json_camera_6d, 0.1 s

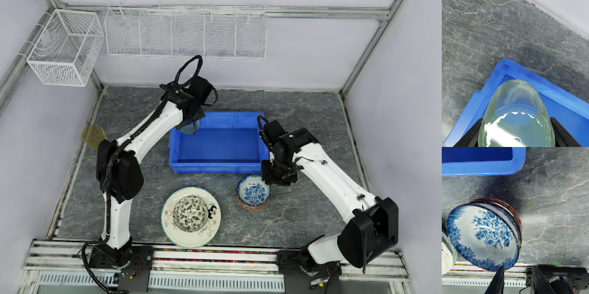R 167 113 829, -5 50 86, 100 6 2, 29. L -126 -112 937, -18 -2 98, 87 -46 15, 64. Camera 930, 1 -50 -86
{"right": {"position": [0.167, 0.113, 0.829], "rotation": [0.042, -0.862, 0.505, 0.998, 0.059, 0.018], "gripper": 0.029}, "left": {"position": [-0.126, -0.112, 0.937], "rotation": [-0.450, -0.887, -0.104, 0.874, -0.462, 0.152], "gripper": 0.064}}

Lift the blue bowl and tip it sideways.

{"right": {"position": [0.164, 0.123, 0.852], "rotation": [0.039, -0.869, 0.494, 0.999, 0.051, 0.012], "gripper": 0.029}, "left": {"position": [-0.120, -0.097, 0.973], "rotation": [-0.438, -0.899, -0.023, 0.879, -0.433, 0.201], "gripper": 0.023}}
